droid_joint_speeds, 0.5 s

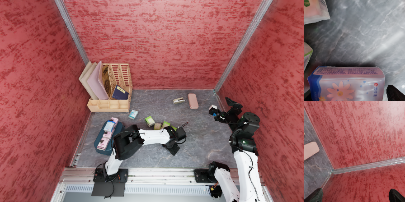R joints -16 42 43 -8 -20 -74, 300 -332 340, 99 6 -11, 13 -29 95, 82. L joints -66 117 79 -45 -3 -25, 170 -57 21, 10 -9 -99, -66 -75 0, 85. Camera -120 59 879, 63 0 -77, 1 -100 0

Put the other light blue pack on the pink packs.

[0.00, 0.00, 0.00, 0.00, 0.00, 0.00, 0.08, 0.00, -0.03, 0.08, -0.11, 0.01, 0.00, 0.27]
